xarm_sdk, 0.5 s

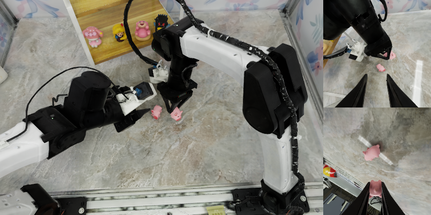R 269 -52 76, -34 14 -93, 54 -78 -31, 22. L 249 36 150, 47 -68 -57, -88 -37 -28, 45. Camera -41 -4 701, 45 -2 -89, -5 -100 0
right.set_servo_cartesian([269.3, -52.1, 76.4, -161.5, 11.2, 38.2])
right.set_gripper_position(203)
left.set_servo_cartesian([249.5, 35.8, 150.4, -153.7, -50.4, -88.1])
left.set_gripper_position(415)

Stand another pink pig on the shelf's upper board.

right.set_servo_cartesian([272.4, -38.9, 87.7, -155.0, 17.0, 14.0])
right.set_gripper_position(170)
left.set_gripper_position(420)
